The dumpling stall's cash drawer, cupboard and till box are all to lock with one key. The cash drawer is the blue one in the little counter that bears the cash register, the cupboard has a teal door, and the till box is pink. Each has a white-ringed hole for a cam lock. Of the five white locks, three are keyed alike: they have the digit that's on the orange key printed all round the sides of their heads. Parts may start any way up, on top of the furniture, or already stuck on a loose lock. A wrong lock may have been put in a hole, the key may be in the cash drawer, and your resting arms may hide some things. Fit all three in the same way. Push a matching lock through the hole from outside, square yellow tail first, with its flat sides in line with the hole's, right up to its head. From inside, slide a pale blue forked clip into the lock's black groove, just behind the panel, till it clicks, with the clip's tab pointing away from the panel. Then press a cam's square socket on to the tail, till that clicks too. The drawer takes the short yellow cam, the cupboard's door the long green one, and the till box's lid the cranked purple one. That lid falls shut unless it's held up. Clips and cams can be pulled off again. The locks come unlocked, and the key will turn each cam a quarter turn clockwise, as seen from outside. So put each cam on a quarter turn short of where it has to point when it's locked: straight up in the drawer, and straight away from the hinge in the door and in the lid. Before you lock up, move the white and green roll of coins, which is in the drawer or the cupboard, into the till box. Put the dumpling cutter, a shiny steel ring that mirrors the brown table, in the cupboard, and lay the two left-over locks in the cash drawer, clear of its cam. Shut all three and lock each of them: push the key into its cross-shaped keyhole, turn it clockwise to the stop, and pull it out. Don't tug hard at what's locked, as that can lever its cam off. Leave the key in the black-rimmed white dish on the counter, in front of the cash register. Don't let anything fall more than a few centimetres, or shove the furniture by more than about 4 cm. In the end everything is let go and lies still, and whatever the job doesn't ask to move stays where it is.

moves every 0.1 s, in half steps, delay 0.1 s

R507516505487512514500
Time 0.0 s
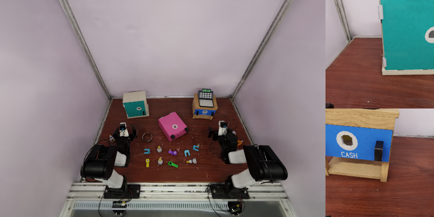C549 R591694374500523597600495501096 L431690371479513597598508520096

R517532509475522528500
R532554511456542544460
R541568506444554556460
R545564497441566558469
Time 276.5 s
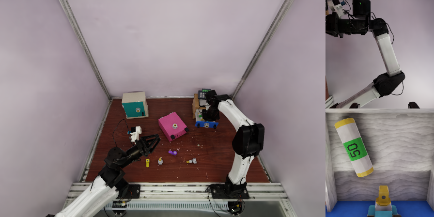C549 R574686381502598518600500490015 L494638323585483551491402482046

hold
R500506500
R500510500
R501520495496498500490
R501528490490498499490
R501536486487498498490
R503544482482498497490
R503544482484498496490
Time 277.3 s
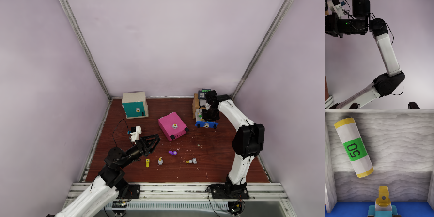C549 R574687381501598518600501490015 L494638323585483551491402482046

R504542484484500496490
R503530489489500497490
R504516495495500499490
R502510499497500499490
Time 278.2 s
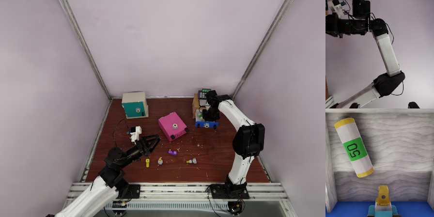C549 R574687381501598518600501490015 L494638323585483551491402482046

R503506501
R503506501
R503506501
R503506501
R503506501
R503506501
R503506501
R503506501
R503506501
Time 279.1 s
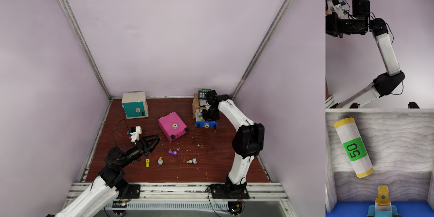C549 R574687381501598517600501490015 L494638323585483551491402482046

R502506499500500500528
R500506500500500500528
R498504501500500500522
R495502503
R495502503
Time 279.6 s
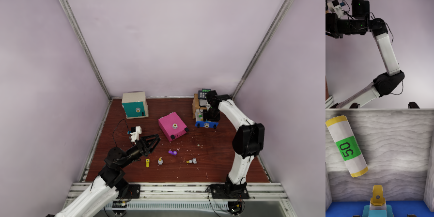C549 R575687380502599516599499489042 L494638323585483551491402482046

R495502503
R495502503
R495502503
R490490494500498504500
R485478486495498507500
R483462491501494509500
R480448498503492510500
R473440525525476511500
R466436552546462512500
R462438571567448512491
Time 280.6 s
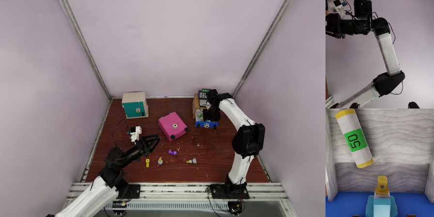C549 R573685380498599515600502496042 L494638323585483551491402482046

R458428582582442510491
R466436577574452508495
R475448572565464504500
R482466564548480502500
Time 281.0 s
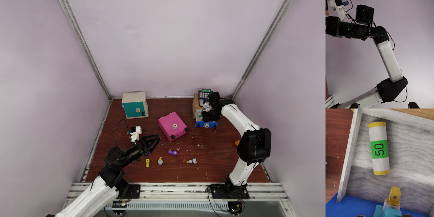C549 R571685382492594532598503518033 L494638323585483551491402482046

R488482558536490502500
R491474552529494502500
R491468544526496501500
R492466542524496502500
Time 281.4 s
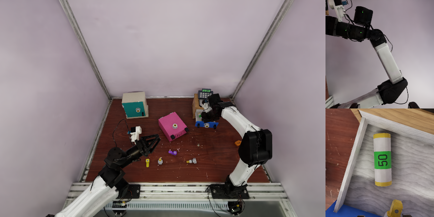C549 R571687384490593536598502522033 L494638323585483551491402482046

R492468542524498502500
R492468542524498502500
R492466542523498503500
R493466539523498503500
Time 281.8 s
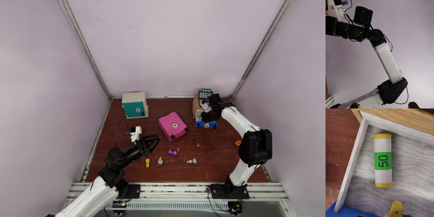C549 R571687384490592537597502522033 L494638323585483551491402482046

R494466538523498503500
R495470535520500502500
R496472528515500503500
R497476518513500502500
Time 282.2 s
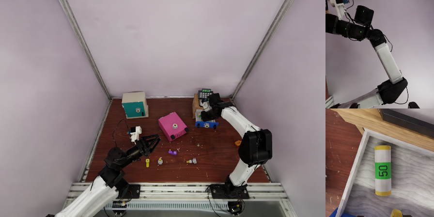C549 R570685387489590542597501523033 L494638323585483551491402482046

R498480513508500502500
R500484507505500501500
R499486503
R500490500
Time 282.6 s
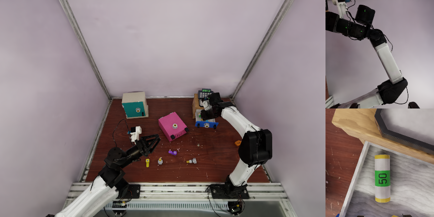C549 R570684389489589545597501523033 L494638323585483551491402482046

R502492499
R501494497
R501494497
R501496497
R501498497
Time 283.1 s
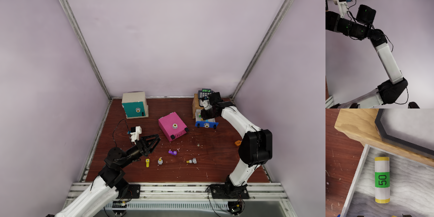C549 R570683389489588545597501523033 L494638323585483551491402482046

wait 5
R498512513504500500500
R493520527512498500500
R489534537513496499500
R488550535511496498500
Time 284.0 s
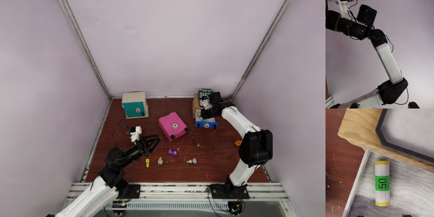C549 R569683391488586549597500524033 L494638323585483551491402482046

R488552528506496499500
R490558522499498498500
R492562518
R494564513492500498500
